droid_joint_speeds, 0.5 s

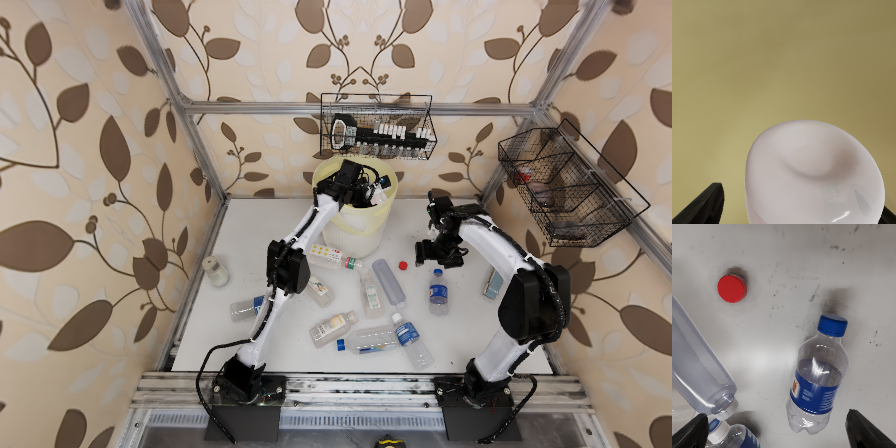R joints 12 100 85 -71 -1 16, 324 -229 135, 5 3 -100, -6 -100 -4, 84. L joints -28 149 154 -47 20 43, 550 -57 189, 46 -62 -64, -89 -31 -34, 77. Camera -126 65 883, 63 0 -77, 1 -100 0

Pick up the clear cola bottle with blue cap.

[-0.08, -0.13, -0.35, 0.21, 0.01, 0.07, 0.11, 0.00, 0.01, 0.03, -0.02, -0.01, 0.00, 0.17]
